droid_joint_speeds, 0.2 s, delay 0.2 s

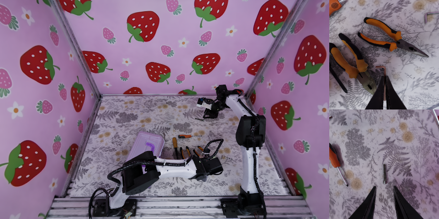R joints 5 136 121 -62 -25 -63, 504 -198 72, 17 43 -89, 93 -36 1, 37. L joints -75 117 82 -37 -20 -42, 170 -109 33, 39 -18 -90, -49 -87 -4, 4. Camera -117 65 880, 64 0 -77, -1 -100 -1

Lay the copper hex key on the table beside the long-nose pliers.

[0.00, 0.00, 0.00, 0.00, 0.00, 0.00, 0.61, 0.01, 0.01, 0.00, 0.01, 0.01, 0.02, 1.00]
